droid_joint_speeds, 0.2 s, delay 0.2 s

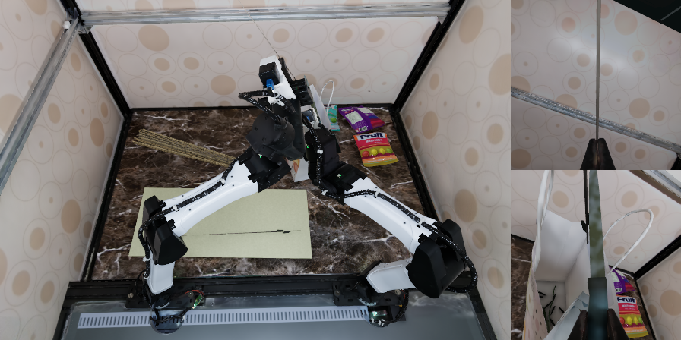R joints 36 79 62 -5 43 -12, 396 -163 295, 95 -16 -27, -2 -90 45, 17. L joints -60 109 114 32 -59 9, 356 -34 557, 95 7 32, -6 -93 37, 1. Camera -172 27 985, 53 -1 -85, -1 -100 0

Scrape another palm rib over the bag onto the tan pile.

[-0.04, 0.00, -0.03, 0.00, -0.05, -0.02, 1.00, -0.12, -0.16, 0.43, -0.37, -0.10, 0.14, 1.00]
